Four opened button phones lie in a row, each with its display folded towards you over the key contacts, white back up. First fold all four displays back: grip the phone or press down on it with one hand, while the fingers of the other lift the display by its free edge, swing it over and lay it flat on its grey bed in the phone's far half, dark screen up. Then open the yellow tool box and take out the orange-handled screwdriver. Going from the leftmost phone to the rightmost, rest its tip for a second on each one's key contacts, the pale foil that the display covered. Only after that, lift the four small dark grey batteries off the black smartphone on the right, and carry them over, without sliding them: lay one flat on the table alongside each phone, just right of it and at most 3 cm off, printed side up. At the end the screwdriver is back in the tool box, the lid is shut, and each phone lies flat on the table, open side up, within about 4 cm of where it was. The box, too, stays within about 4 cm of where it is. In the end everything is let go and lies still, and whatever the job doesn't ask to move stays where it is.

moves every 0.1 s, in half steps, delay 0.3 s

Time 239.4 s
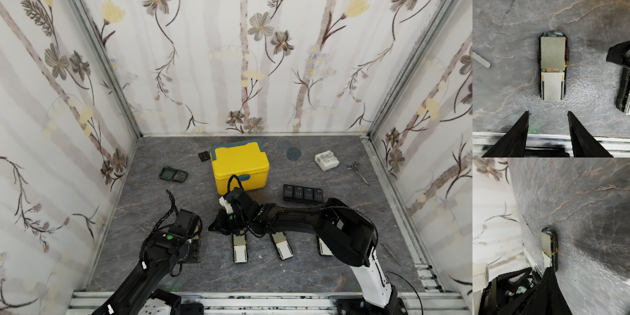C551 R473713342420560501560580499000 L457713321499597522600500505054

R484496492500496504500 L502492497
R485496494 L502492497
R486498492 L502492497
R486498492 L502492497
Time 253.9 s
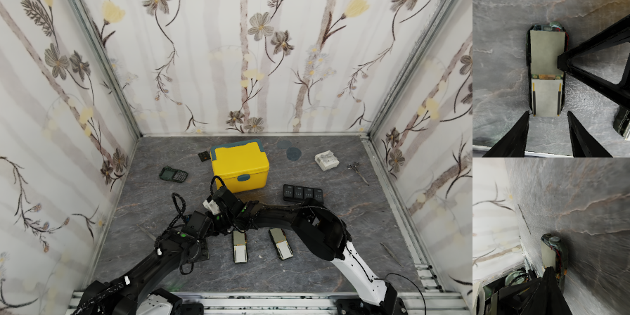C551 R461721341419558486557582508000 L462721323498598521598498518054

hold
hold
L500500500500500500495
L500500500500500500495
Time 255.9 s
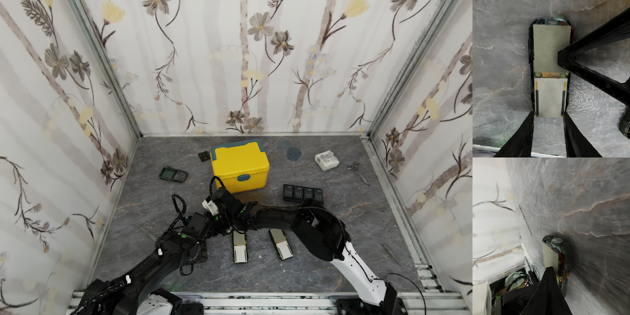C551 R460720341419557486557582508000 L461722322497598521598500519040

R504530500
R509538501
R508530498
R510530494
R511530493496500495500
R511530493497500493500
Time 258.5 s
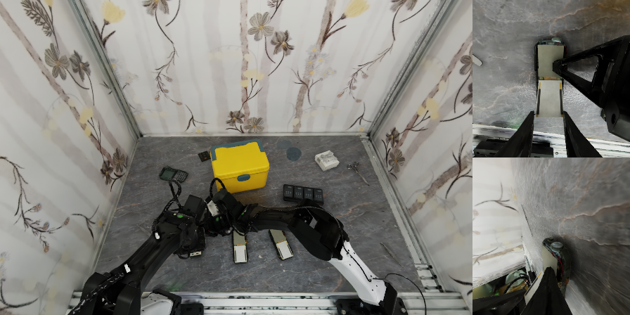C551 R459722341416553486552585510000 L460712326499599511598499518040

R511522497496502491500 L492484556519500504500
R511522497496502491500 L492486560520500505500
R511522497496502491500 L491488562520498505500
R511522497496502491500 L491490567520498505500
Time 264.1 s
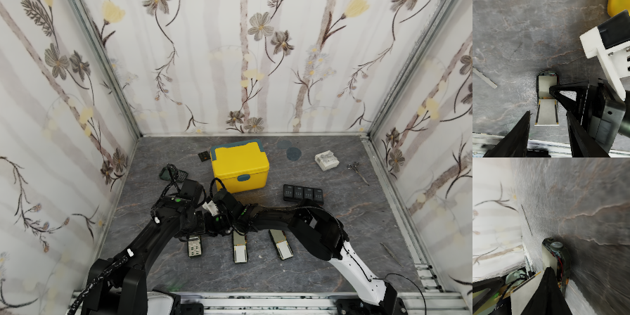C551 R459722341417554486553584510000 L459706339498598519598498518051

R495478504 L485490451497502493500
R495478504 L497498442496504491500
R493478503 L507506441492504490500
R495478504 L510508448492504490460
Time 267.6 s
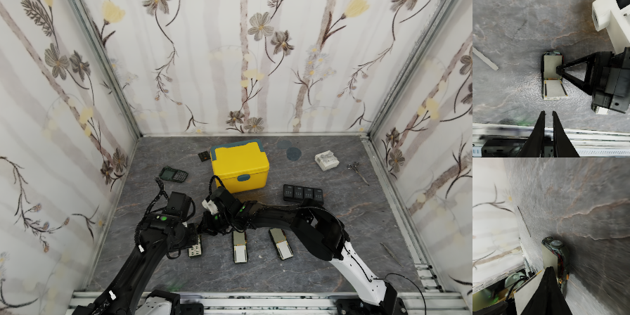C551 R460721342420558487558581507000 L457704328506598520598491518011

hold
R501480498 L508504502501500494500
R503464499 L517510503504500489500
R525450501 L518510506505500487500
R550448502 L516506508508500486500
R574468500497500498500 L515498514510498487500
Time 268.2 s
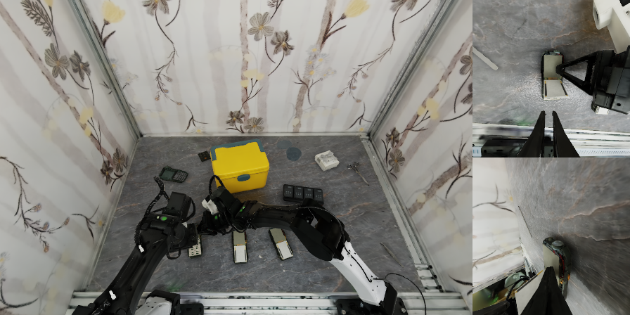C551 R460720342419558487557582508000 L457704327506598520598490518011

R591496503494502494500 L512498514510498487500
R580524483492506493500 L508498514509498489500
R561534457494506494500 L506500513507498488500
R532528431495506497500 L506500510508498491500
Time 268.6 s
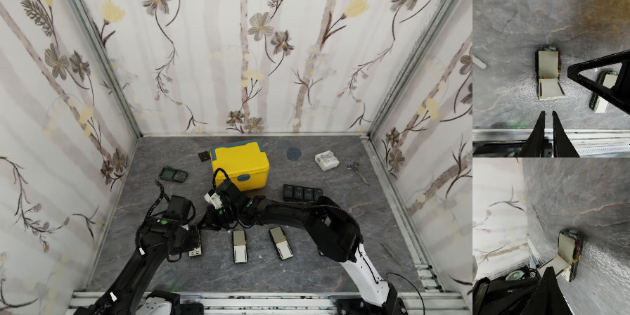C551 R465708342417555488554583510000 L459706326511597520597485517011

R505516417498508499500 L506502510507500492500
R493506438499508502500 L506500510508502495500
R477506461500510500500 L504496512507500497500
R470514484498512499500 L503494511507500497500
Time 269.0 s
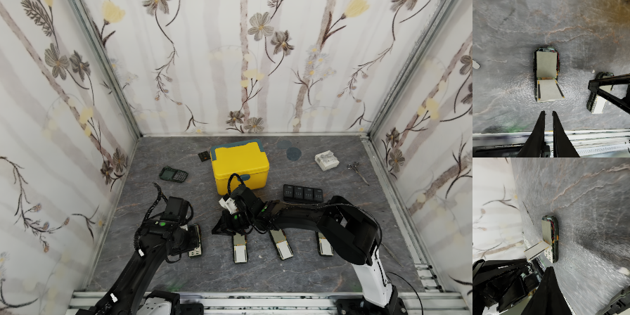C551 R476712336419558488557582506000 L460707327515597522596481519011

R463522496498512496500 L503494511
R461528500498510496500 L503494511
R460536501496508495500 L501494510
R476550502495508492500 L502494508
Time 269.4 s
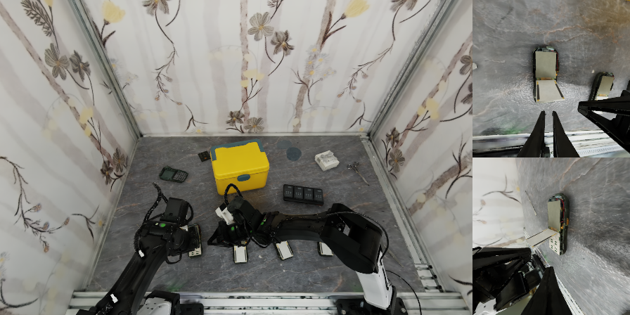C551 R473710328418556490555583507000 L460708327516596522596480519011

R486562501493506489500 L501496505
R488562500493506489500 L501498503
R483558497494506490500
R482556494494506490500
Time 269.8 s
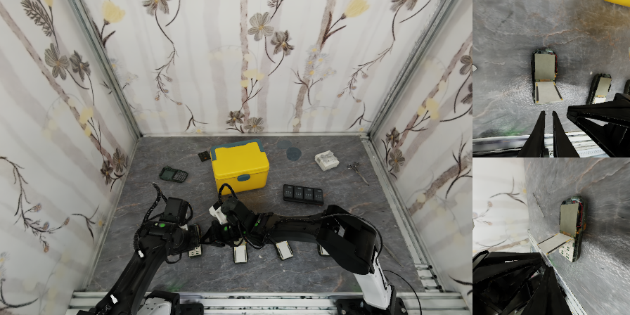C551 R467708328416554491553584507000 L460707328516596524596479519011

R482556494494504490500
R483556497493504491500
R491554499493506491500
R497554498494506490500
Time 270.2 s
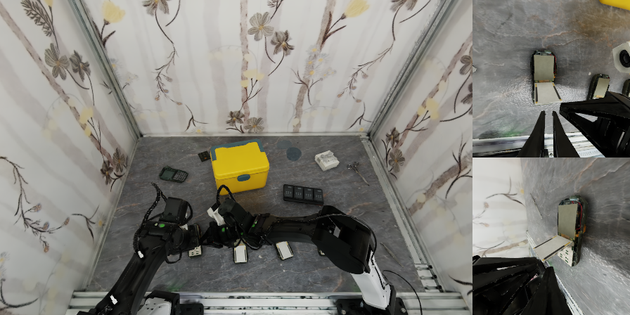C551 R465710328416554491554584507000 L460707328517595525596478518011

R498550496494504490500
R499550497494504490500
R499550497494504490500
R499550497494504490500
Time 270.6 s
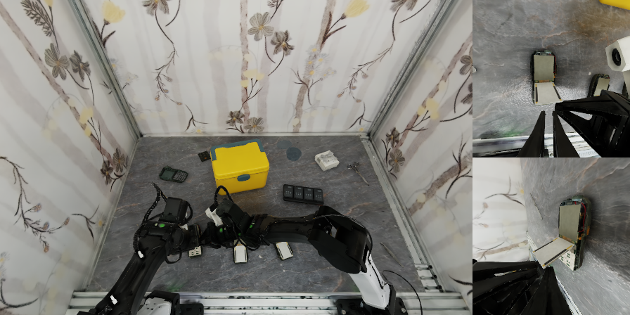C551 R464711328416554492554584507000 L460707328517595525596478518011

R500546496495504492500
R502528497496502495500
R500508500
hold
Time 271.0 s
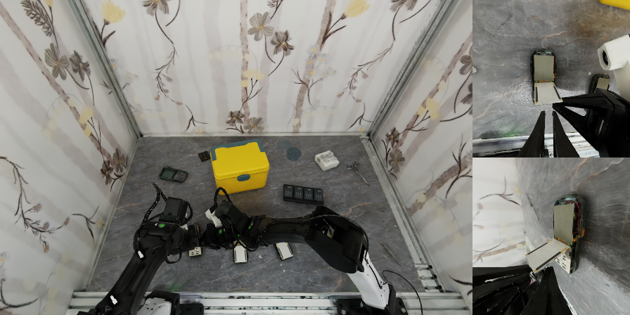C551 R463715328418556492556583505000 L460707328517595525596478518011

hold
R500508500 L503500499
R498518499 L504500498
R501534498 L504506498
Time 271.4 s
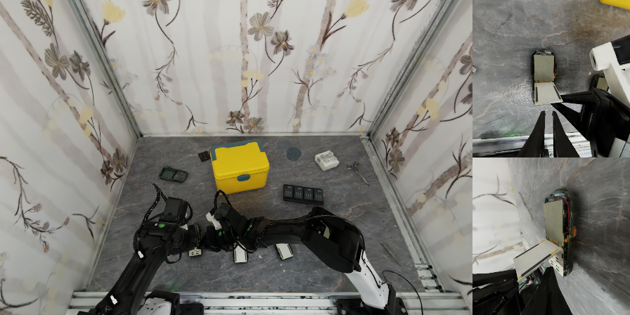C551 R463717327418557491557582504000 L460707328517595525596478518011

R504548498 L503512499
R509550496 L503514499
R512546496 L502512504
R512532496 L503510507
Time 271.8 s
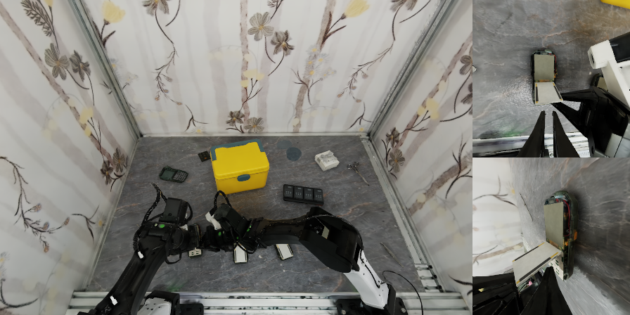C551 R463719328418556492556583504000 L460708328517596524596479518011

R513528494 L502508508
R516528493497500493500 L502508508
R516528493497500493500 L502508508
R516530493498500492500 L501506510
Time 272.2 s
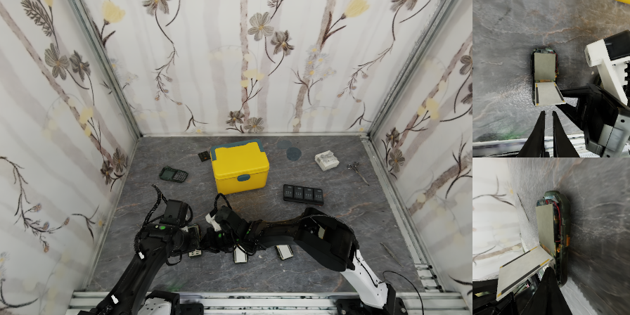C551 R462722328417555492555584505000 L460709328517595525596478518011

R516530493498500492500 L500504512
R516528493496500491500 L499502518
R516528493496500491500 L497500524
R516528493496500491500 L496496535
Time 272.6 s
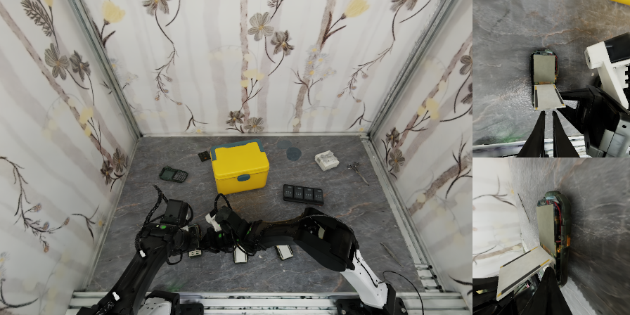C551 R462722328416554493554584505000 L460710328517595525596478518011

R516528493496500491500 L497490545
R515528495494500490500 L498488555
R515526495494500490500 L497488556505502499500
R513524494496500491500 L495494555505502499500
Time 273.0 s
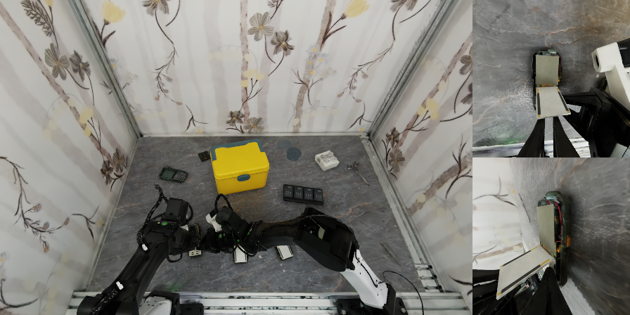C551 R462722328416553493553585506000 L459712329516596522596480519011

R512524496496500491500 L495498555505502499500
R512524496496500491500 L493508554507502500500
R512522496496500491500 L492516553507502500500
R512522496496500491500 L491524550507502500500
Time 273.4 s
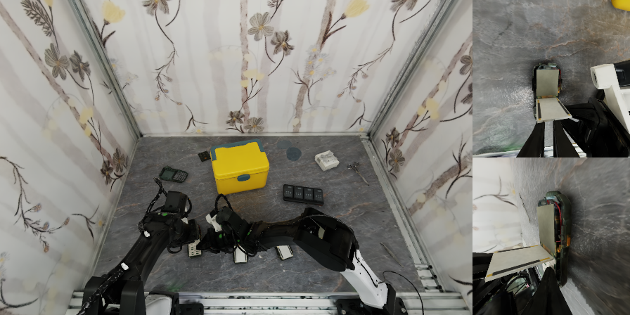C551 R462722328416553493553585506000 L458713335516596521596480520011

R512522496496500491500 L491528550507502500500
R512522496496500491500 L495532544508502498500
R512520496496500491500 L499536537508502498500
R512522496496500491500 L502530527507502500500
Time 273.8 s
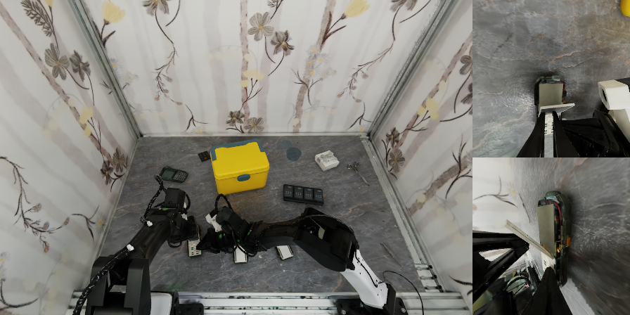C551 R462722328416553493553585506000 L456717340516596521596480520011

R512522496496500491500 L504526516
R512520496496500491500 L503526511
R512520496496500491500 L501528505
R504498498496500491500 L502522504
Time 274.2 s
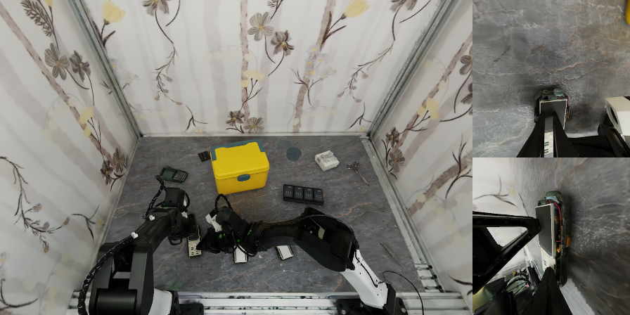C551 R462722328416553493553585506000 L456721344517596524596479519011

R496474500496500491500 L502518501
R497474498497500493500 L502494501
R497476498 L500472500
R497476498 L500468500
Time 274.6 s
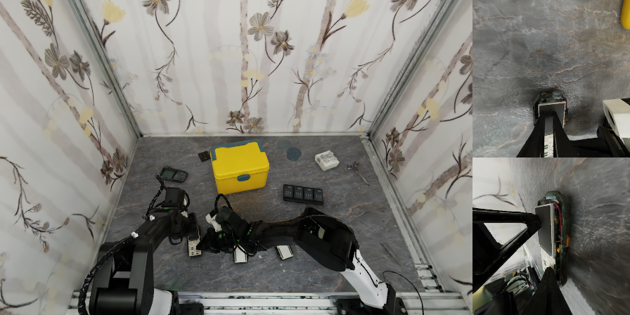C551 R462722328416554492554584505000 L456721345517595525596478519011

R497476498 L501454498
R497476498 L503450499
R497476498 L502450497
R497476498 L503460495
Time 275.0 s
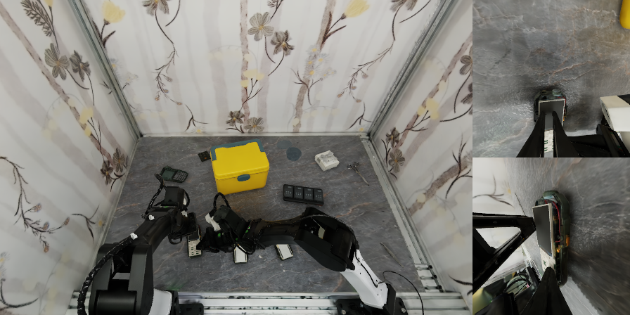C551 R462722328418557492556582504000 L456719345517596524596478519011

R497476498 L505470491
R497476498 L507476488
R497476498 L508476491
R497476498 L510474492
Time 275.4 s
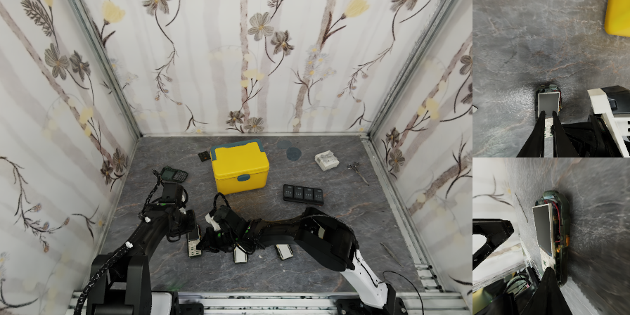C551 R462722328418557492556582504000 L456713344517595525596478519011

R497476498 L510476492
R497476498 L510476492
R497476498 L508480495
R497476498 L505484499
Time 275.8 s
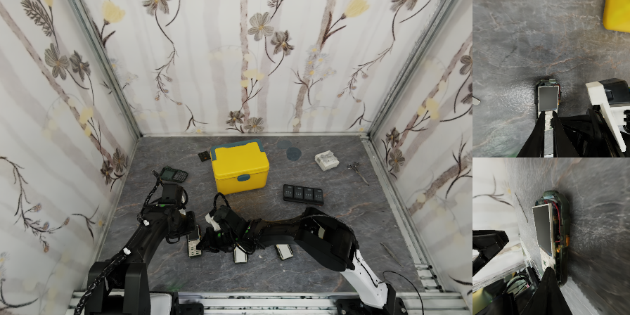C551 R462722328418557492556582504000 L456711342517596524596479518011

R497476498 L505488503
R497476498 L504488505
R497476498 L504488505
R497476498 L501490505
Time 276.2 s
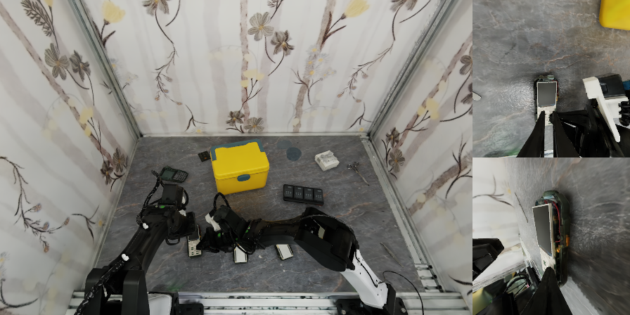C551 R462722328418557492556582504000 L457710340517596524596479518011

R497476498 L500492504
R497476498 L501496503
R497476498
R497476498
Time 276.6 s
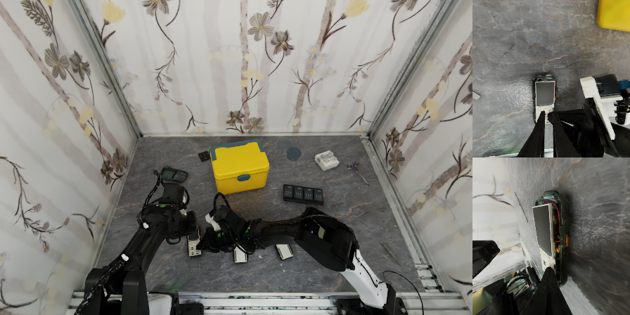C551 R462722328418557492556582504000 L457709341517596524596478518011

R497476498
R496476500
R497476498
R497476498
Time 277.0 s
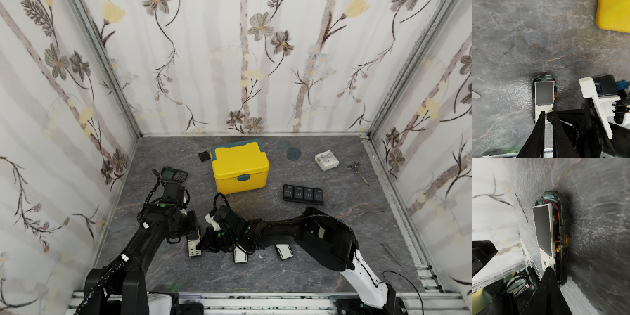C551 R462722328418557492556582504000 L458709341517596524596478519011

R497476498
R496476500
R495478501
R493478500
R492478502
R492478502504500505500
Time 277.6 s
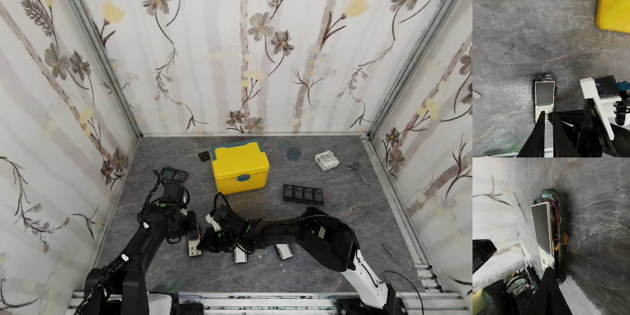C551 R463722328419558491558582503000 L458709341517596524596478519011

R489478503503500507500
R489478503503500507500
R489480503503498507500
R489480503503498507500
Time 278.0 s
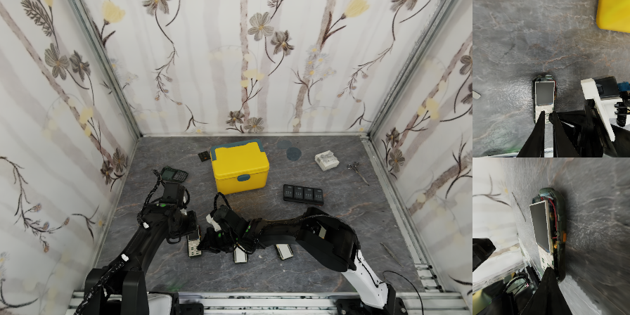C551 R463722328420559491559581503000 L458709341517596524596478519011

R489480503503498507500
R489480503502498508500
R489482503503498507500
R492482502503498507500
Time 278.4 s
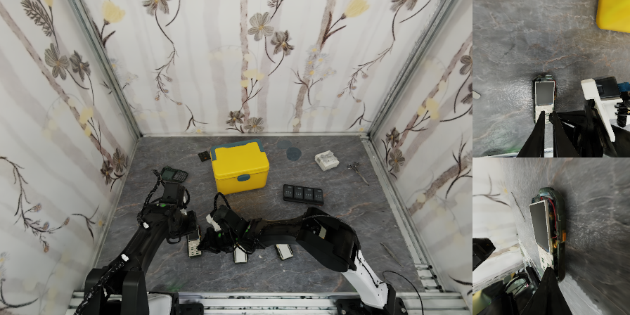C551 R463722328420559491559581503000 L458709341517596524596478519011

R491484504503498507500
R491484504503500507500
R491484504503500507500
R491484504503500507500
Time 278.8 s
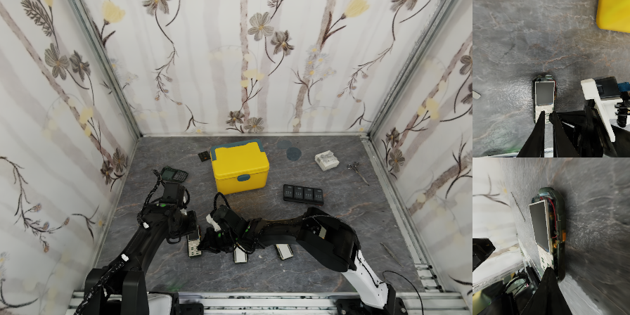C551 R463722328420559491559580503000 L458709341517596524596478519011

R491484504503500507500
R491484504503500507500
R505470503503500507500 L500484500
R520456505503500507500 L500470500
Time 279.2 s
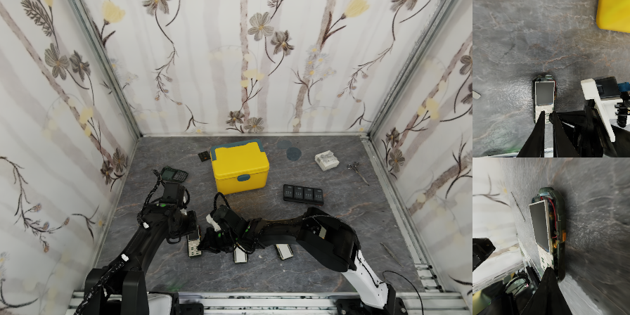C551 R463722328420559491559580503000 L458709341517596524596478519011

R548448505501500505500 L500464500
R570448507 L500470493
R573462511 L517488475492502502540
R568476519 L534498462491504504540
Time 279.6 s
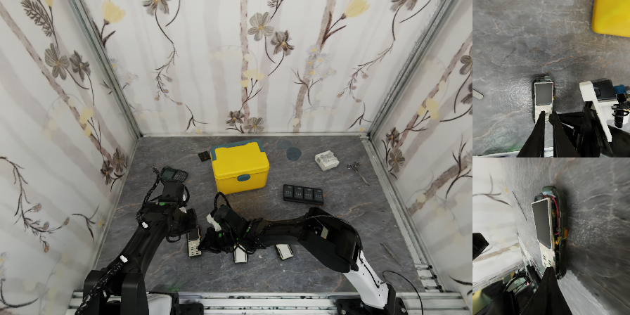C551 R465719327420559491559581504000 L458705342517595526596478518011

R562488521500502500500 L558502450491504507526
R565492516 L564504447492500509505
R569490513 L562510444491498511500
R571488517500500500500 L556516441489494514500
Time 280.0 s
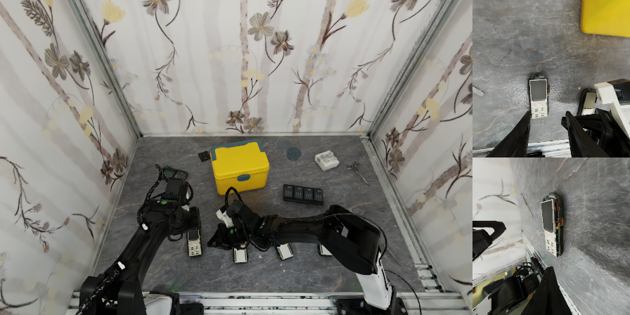C551 R474713328419558493558582504000 L462701341517595526597479515051

R573488518 L554518441489492514500
R576492517498500499500 L554518441490490517500
R557496511 L531516460492488514500
R558502509498500499500 L530520465494488515500
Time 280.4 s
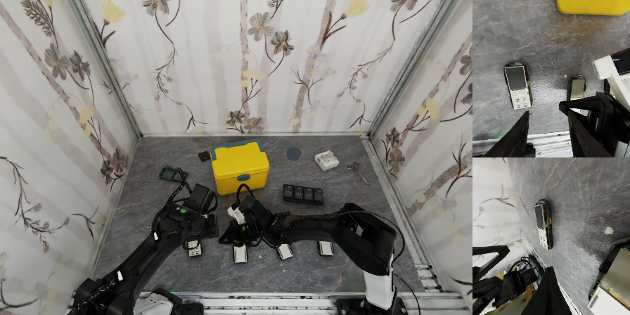C551 R484711330419559494559581503000 L476700334516596525598482507054

R563506507 L537524466495488516500
R575508510498500496500 L553528457494494518500
R558504512 L537524469495492516500
R550502509 L525532478496490514500
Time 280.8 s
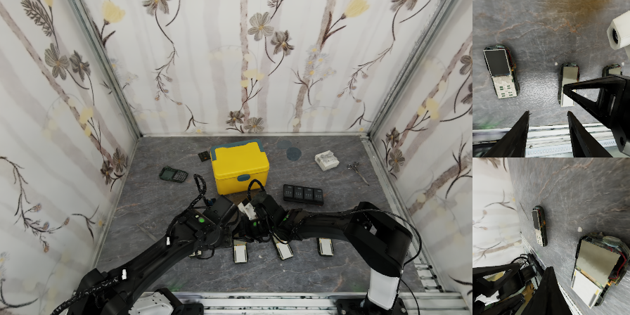C551 R493710333420560495560580503000 L485701326511597522599487507054

R546508502 L516538481498490515500
R549514499 L517542482498492515500
R546510502 L521540485500496512500
R537506504 L515534490501494510500
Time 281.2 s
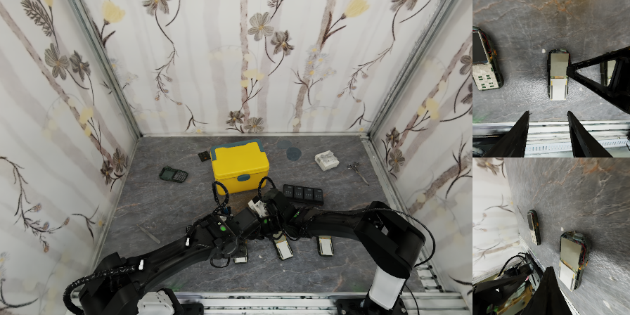C551 R501711336421561497561579502000 L494705321507598520600492506054

R526502499499498502500 L507524497502494508500
R523502497 L502524497500494507500
R523504497 L501522498500496507500
R526506499 L502524497499498509500
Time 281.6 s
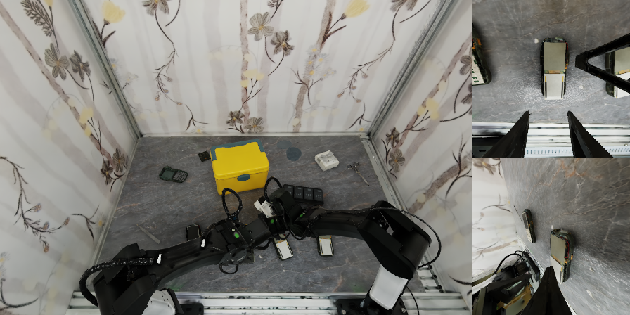C551 R507712336421561496561579502000 L499709317503598519600496505054

R525508501 L500526496499498509500
R524508498496500500500 L500524496501498510500
R524506498 L500522496501498510500
R521504496 L498520496501498510500
